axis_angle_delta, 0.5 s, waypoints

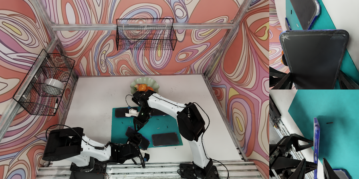R 197 40 92, -46 30 -84, 71 -45 -55, 31. L 149 37 43, 69 -43 -58, -48 33 -82, 76. Camera -130 32 888, 62 4 -78, 6 -100 -1

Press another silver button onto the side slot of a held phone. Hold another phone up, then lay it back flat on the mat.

right position: 0.6 -0.5 0.4; rotation: -0.49 0.77 0.40 1.5; gripper: 3.2
left rotation: -0.93 -0.33 -0.18 0.1; gripper: 5.8
